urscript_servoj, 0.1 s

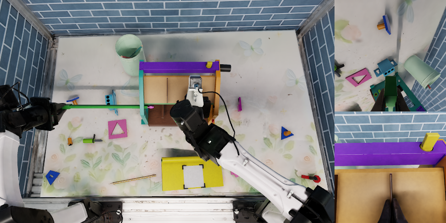R joints 46 98 71 -13 38 27, 399 -51 198, 86 -1 -50, -2 -100 0, 3. L joints 26 92 76 -53 27 -65, 359 393 176, 49 -27 -83, 86 -2 51, 14. Camera 154 18 868, 26 2 -97, -1 -100 -2
servoj([0.8065, 1.7124, 1.2409, -0.2255, 0.6689, 0.4790]) # right
rq_move(247) # right
servoj([0.4524, 1.6025, 1.3242, -0.9169, 0.4638, -1.1268]) # left
rq_move(216) # left

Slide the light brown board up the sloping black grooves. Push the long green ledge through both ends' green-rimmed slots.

rq_move(255) # right
servoj([0.4307, 1.5906, 1.3006, -0.9016, 0.4521, -1.1531]) # left
rq_move(224) # left
